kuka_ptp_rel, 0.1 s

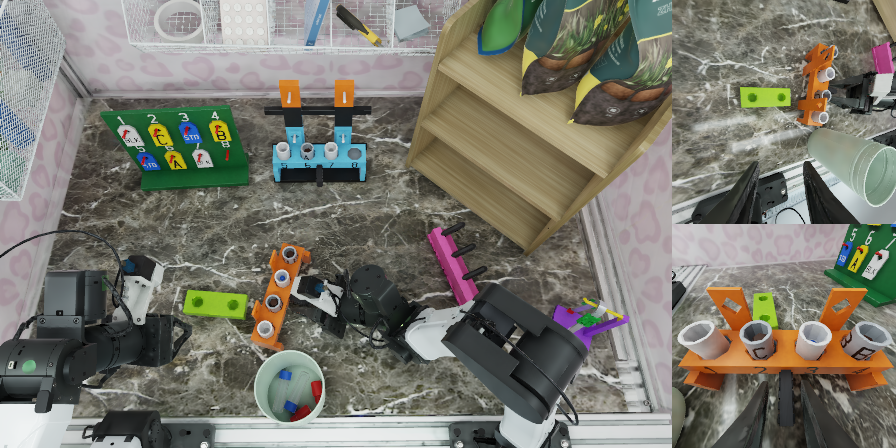R joints 47 110 35 47 -25 -13, 242 59 41, 23 87 -44, 97 -26 0, 34. L joints 0 47 49 -72 20 0, 163 246 170, 32 -34 -88, -12 -94 32, 42. Camera 21 -1 896, 40 -1 -91, 0 -100 1

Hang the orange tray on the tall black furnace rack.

R: PTP_REL {A1 0.00, A2 -0.03, A3 0.05, A4 0.12, A5 0.00, A6 -0.01}
R: GRIP(29.2)
L: GRIP(41.6)
